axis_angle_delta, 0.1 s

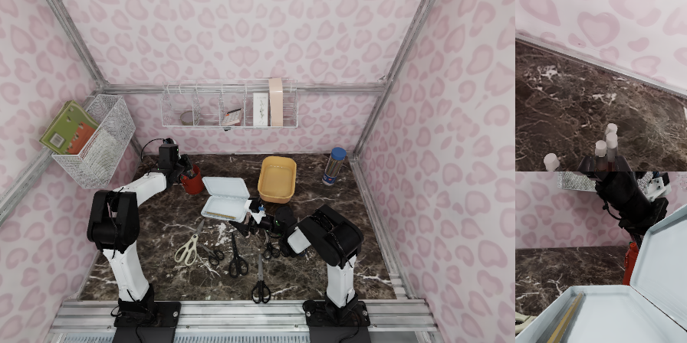R 303 21 158, 38 93 1, 92 -38 9, 86. L 564 271 148, 82 3 -57, 22 -94 27, 11. Camera -113 -59 885, 64 1 -77, 0 -100 -1

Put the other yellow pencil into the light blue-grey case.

right rotation: -0.40 0.71 -0.58 0.1; gripper: 7.2
left position: 0.1 0.1 0.1; rotation: 0.46 -0.87 -0.16 0.4; gripper: 1.2
